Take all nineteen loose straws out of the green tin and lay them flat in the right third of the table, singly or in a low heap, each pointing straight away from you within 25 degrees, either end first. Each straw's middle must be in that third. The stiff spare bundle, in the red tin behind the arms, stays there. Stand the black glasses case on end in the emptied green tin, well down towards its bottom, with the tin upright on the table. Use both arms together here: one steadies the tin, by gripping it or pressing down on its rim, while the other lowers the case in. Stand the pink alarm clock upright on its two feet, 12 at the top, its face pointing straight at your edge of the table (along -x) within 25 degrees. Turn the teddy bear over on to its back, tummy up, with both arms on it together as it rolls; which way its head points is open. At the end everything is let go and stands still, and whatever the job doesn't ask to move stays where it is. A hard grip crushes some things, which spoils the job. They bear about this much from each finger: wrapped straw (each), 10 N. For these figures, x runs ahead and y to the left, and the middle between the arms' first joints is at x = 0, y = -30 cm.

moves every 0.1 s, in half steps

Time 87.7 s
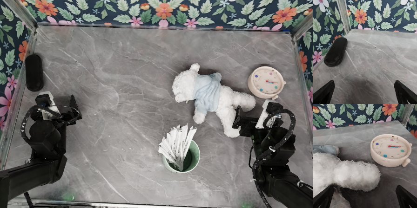C572 R580673300508542591599508487096 L411671310478529593598506521096

R500482500
R500464500
R500428498498500500500
R498396502496500500500
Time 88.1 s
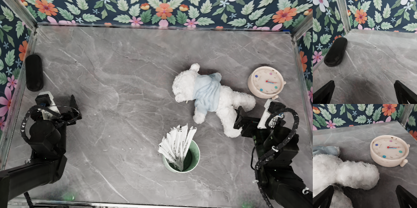C572 R580667299508542590599507487096 L411671310478529593598506521096

R487396475484500501500
R475418441468500502500
R453460394456490500500
R437486367450484498500
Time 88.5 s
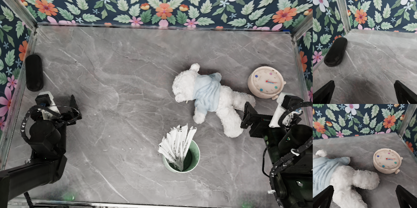C572 R575648293505545589599506491096 L411671310478529593598506521096

R425498362456462496500
R419494368462446496500
R412484380474430495500
R392474387482418495500
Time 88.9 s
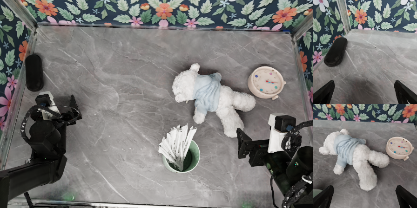C572 R564644275486557581599505514096 L411671310478529593598506521096

R376468390492412494500
R370462390500410496500
R389470403506434496500
R410476418508460498500
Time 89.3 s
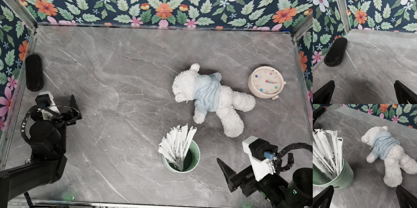C572 R544639259454556568584502555096 L411671310478529593598506521096

R433482435512484497500
R456488456512504499500
R470496469514518503500
R477504477514526507500
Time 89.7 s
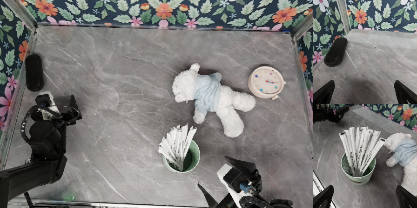C572 R531638247444554563574497568096 L411671310478529593598506521096

R471512487519528515500
R468510500525532525500
R477502519523532527500
R485490529519528529500
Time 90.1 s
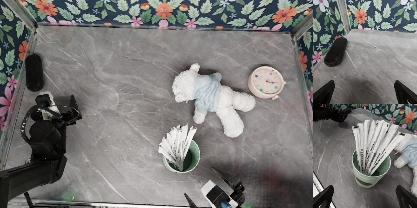C572 R524645243445547569576494565096 L411671310478529593598506521096

R496474532513524527500
R497470522509516522500
R501474514507512516500
R503480512505510512500
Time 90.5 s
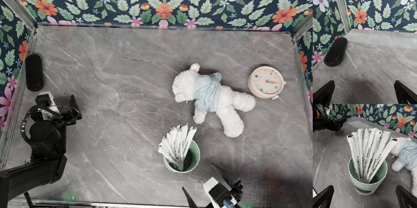C572 R524643245446541574580497560096 L411671310478529593598506521096

R504484510504508510500
R504488508502506508500
R502492506502506506500
R502496504
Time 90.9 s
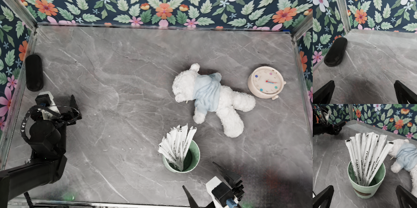C572 R524641246447538576582499558096 L411671310478529593598506521096

hold
hold
hold
hold
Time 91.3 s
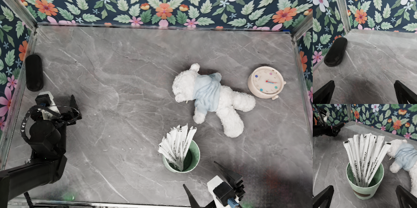C572 R524641247448537577582500557096 L411671310478529593598506521096

hold
R492506508
R487510519
R474518537
R460522546500492498500
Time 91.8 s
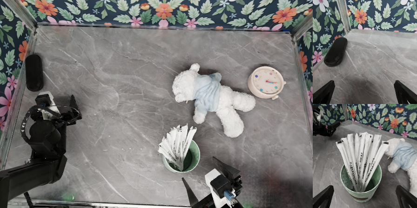C572 R524644251452539579585499553096 L411671310478529593598506521096

R448520551500488500500
R440514551502484504500
R438498543504484508500
R442488537506484510500
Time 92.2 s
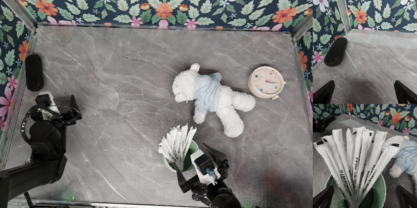C572 R519651261454543578585497552096 L411671310478529593598506521096

R446480533506486510500
R450472535507488512500
R452472536506490510500
R452472536506490508500
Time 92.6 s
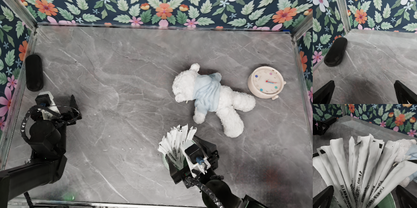C572 R514652266452542577584498554096 L411671310478529593598506521096

R457472530506490506500
R463472526504490506500
R463472524504490506495
R461472528504490506495
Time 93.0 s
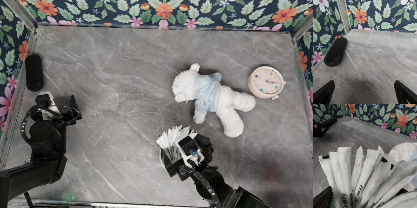C572 R510652271451542576584498554093 L411671310478529593598506521096

R461472526504492506495
R465470524506492508495
R473470513506492508495
R478472505506492506495
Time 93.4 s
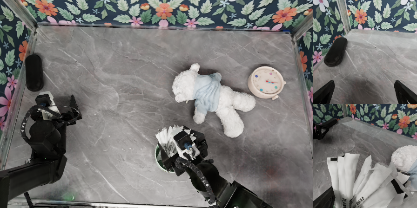C572 R508652273450542576583499555086 L411671310478529593598506521096

R484472499506494506495
R486474497504494504495
R490476496504494504495
R490476496504494504495
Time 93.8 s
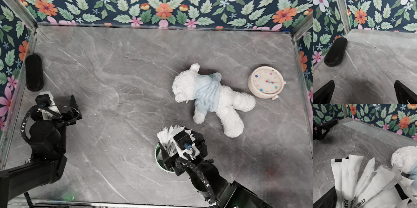C572 R508652273450541576583499555079 L411671310478529593598506521096

R490476496504494504495
R490478496504494504495
R490478496504494504495
R490480496504494504495
